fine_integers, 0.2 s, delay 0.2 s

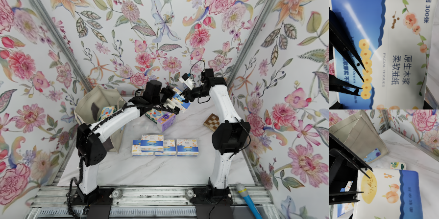R 455 -147 288, 22 83 -51, 84 -43 -34, 55. L 462 -111 286, 62 -67 -42, -15 42 -90, 77. Camera -59 -61 793, 64 0 -77, 0 -100 0
45465,-14665,28805,-19976,-9673,-8297,5451,46164,-11061,28581,-6502,22069,-13224,7664

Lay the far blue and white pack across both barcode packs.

45471,-14711,28829,-19982,-9674,-8311,8420,46110,-11055,28509,-6511,22058,-13221,7010
